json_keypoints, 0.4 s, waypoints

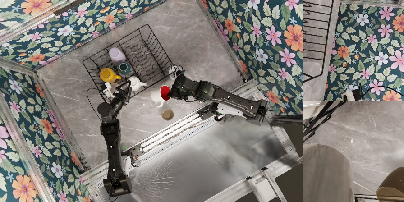R 203 -83 189, 21 56 -80, -50 -64 -58, 6. L 336 84 265, 48 -85 -21, 15 -16 98, 91. Camera 170 44 1216, 5 -2 -100, -48 -87 0
{"right": {"points": [177.6, -150.8, 285.3, 209.4, -74.8, 197.1, 196.3, -91.5, 181.8]}, "left": {"points": [278.1, 185.8, 290.7, 343.8, 74.6, 319.4, 327.2, 92.6, 210.7]}}

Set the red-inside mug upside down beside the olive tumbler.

{"right": {"points": [225.5, -124.6, 290.6, 273.4, -31.1, 231.8, 268.3, -41.0, 215.2]}, "left": {"points": [276.6, 204.6, 286.8, 309.6, 88.0, 340.1, 306.5, 89.6, 228.3]}}
